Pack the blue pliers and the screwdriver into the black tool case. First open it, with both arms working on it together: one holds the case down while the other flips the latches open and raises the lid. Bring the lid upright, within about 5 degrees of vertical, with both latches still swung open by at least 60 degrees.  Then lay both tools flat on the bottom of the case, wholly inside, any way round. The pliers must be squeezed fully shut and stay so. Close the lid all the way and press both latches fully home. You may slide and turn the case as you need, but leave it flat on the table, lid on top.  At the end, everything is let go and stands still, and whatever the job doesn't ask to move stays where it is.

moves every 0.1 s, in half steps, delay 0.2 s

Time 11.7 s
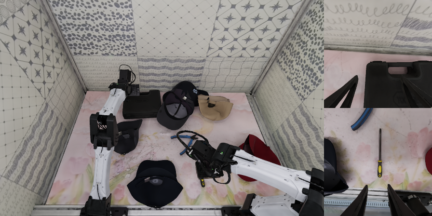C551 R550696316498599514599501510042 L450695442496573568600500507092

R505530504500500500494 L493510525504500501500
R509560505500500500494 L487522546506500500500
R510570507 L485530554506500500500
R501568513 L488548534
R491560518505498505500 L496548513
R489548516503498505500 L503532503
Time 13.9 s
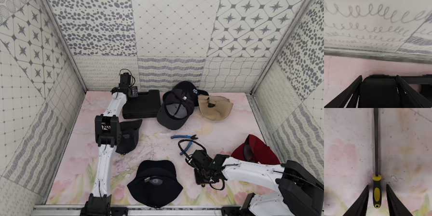C551 R552719317497599515600502509037 L447708451495569572600498509074

R501508498 L504492493
R501508498 L502492492
R501508498 L505492491
R501508498 L502492492
R501508498 L502492492
R501506498 L502492492
L504492493
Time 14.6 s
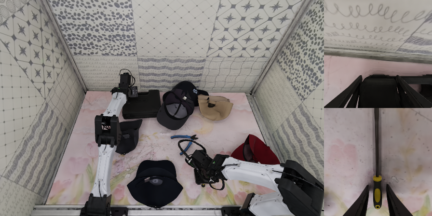C551 R552720317497599514600501509037 L447708451495569572600498509074

L504492493
L502492492
L502492492
L502492492
L502492492
L502492492
L502492492
L504492493
L502492492
L502492492
L502492492
L502492492
L502492492
L504494493
L504494493
L504492495
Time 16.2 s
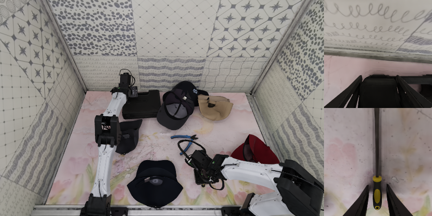C551 R552720317498599514600501510037 L447707451495570572600498509074

L504494495
L503494497
L503494497
R500500500 L475494499499500502490
R500498500 L447494504
R500498500500498500484 L420492504499496502490
R500498500500498500484 L399492504499490502490
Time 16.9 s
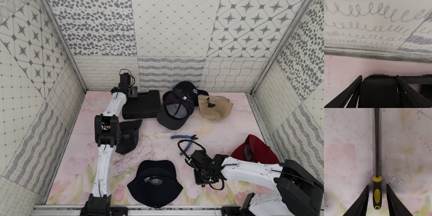C551 R552720317498599514600501510037 L447707451496570571600498508074

R500498500500500500480 L393492505503484503490
R500498500500500500488 L398494506506482502490
R498498499500500500492 L409496505508480500490
R498498499500500500493 L414496503508480500490
